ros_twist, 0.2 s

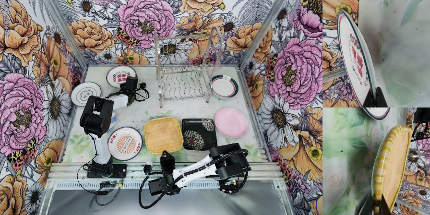R 72 5 86, 86 16 -49, 48 9 87, 10. L 494 245 84, 76 31 -58, -54 -20 -82, 5. Camera -153 30 951, 50 -1 -87, -1 -100 1

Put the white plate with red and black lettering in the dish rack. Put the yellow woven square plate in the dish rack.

right_twist: {linear: {x: -0.003, y: -0.003, z: -0.003}, angular: {x: -0.01, y: -0.01, z: -0.01}}
right_gripper: {position: 0.000}
left_twist: {linear: {x: 0.003, y: -0.001, z: -0.003}, angular: {x: -0.01, y: -0.01, z: -0.01}}
left_gripper: {position: 0.000}
